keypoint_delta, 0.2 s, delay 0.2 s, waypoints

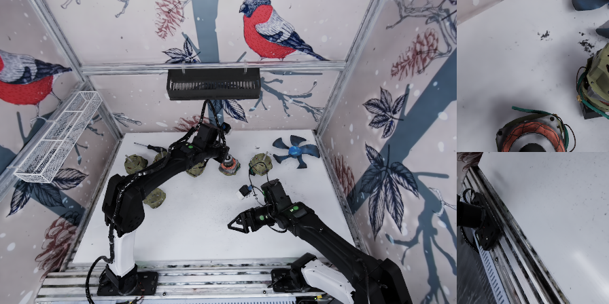R 16 722 275, -85 53 -2, 44 74 51, 64. L -21 680 577, 46 66 60, 80 -1 -60, 8. Camera 880, -1 77 64, 100 1 0

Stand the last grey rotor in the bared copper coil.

R500500501498497496502503501 L501507502493504501505504492
